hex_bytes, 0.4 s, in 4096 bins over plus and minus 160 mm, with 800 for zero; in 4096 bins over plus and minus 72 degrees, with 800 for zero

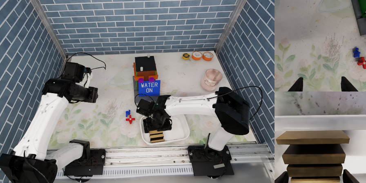R 80 789 302, -2 100 -2, 99 2 13, 81. L -239 622 410, 8 89 46, 99 -1 -15, 60. Camera 836, -2 82 57, 100 2 0

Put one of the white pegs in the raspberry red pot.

A2C79448B8538DF7B82F98008008008008008005A6
